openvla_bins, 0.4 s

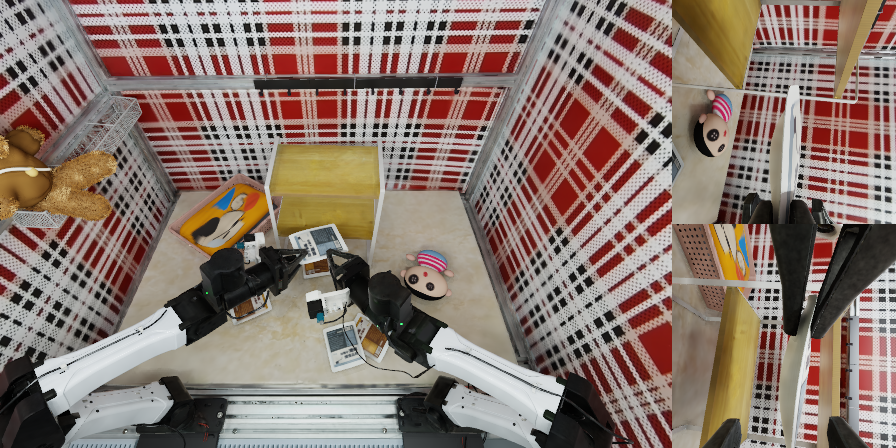R -6 86 708, -59 -53 61, -9 -70 -70, 47. L -79 72 709, 75 -37 55, 14 -72 -68, 8. Camera 881, -1 -63 -77

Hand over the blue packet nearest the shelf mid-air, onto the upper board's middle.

122 122 134 128 127 127 136 128 128 128 128 128 128 0
